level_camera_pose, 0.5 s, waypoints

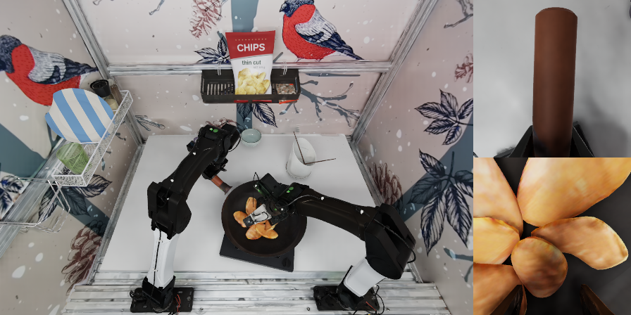R 109 790 398, -15 93 34, -48 -37 80, 56. L -115 701 510, -29 94 20, 60 2 80, 31. Camera 884, -1 77 64, 100 1 0
R527698350485593534452463580056 L471675378471594520560502580031

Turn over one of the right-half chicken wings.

R527699351487594533454465582056 L471675378471594520560502580025
